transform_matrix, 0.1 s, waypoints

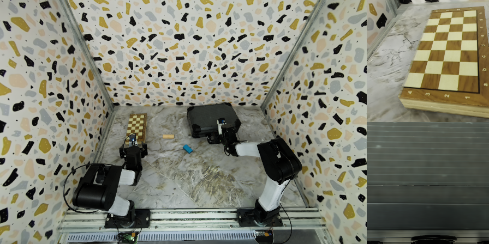R 456 -172 73, 81 12 -58, 16 -99 2, 46. L 352 336 101, 89 32 -32, 29 -95 -15, 98. Camera -136 69 877, 65 -2 -76, -1 -100 2
right matrix: 0.572 0.156 0.806 0.456 0.105 -0.988 0.116 -0.172 0.814 0.018 -0.581 0.073; gripper: 0.046
left matrix: 0.352 0.287 0.891 0.352 -0.043 -0.946 0.322 0.336 0.935 -0.151 -0.320 0.101; gripper: 0.098

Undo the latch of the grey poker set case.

right matrix: 0.611 0.164 0.775 0.472 0.110 -0.986 0.123 -0.172 0.784 0.010 -0.620 0.053
